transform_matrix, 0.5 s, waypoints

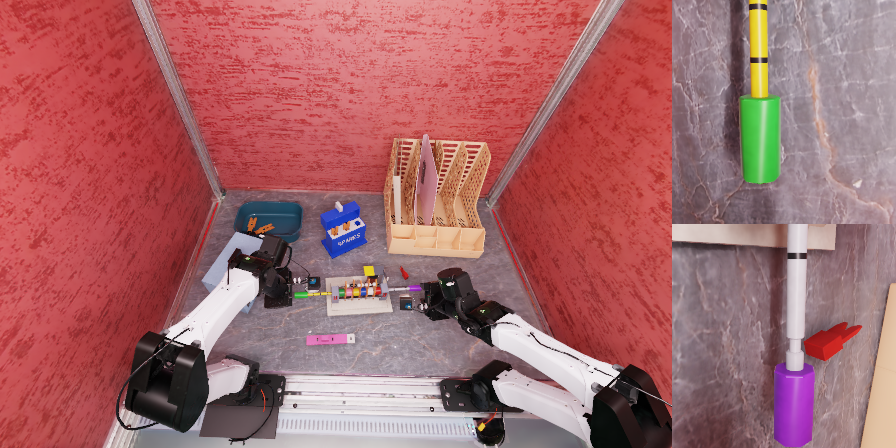R 252 -183 89, 62 24 -75, 75 7 65, 38. L 227 214 105, 22 -23 -95, -97 -10 -20, 40. Camera -135 86 872, 63 0 -77, 2 -100 2
right matrix: -0.207 0.755 0.622 0.252 0.969 0.072 0.235 -0.183 0.133 0.652 -0.747 0.089; gripper: 0.038
left matrix: 0.045 -0.975 0.219 0.227 -0.969 -0.096 -0.227 0.214 0.243 -0.202 -0.949 0.105; gripper: 0.040

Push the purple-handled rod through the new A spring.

left matrix: 0.038 -0.967 0.252 0.234 -0.971 -0.096 -0.220 0.215 0.237 -0.236 -0.942 0.099; gripper: 0.041
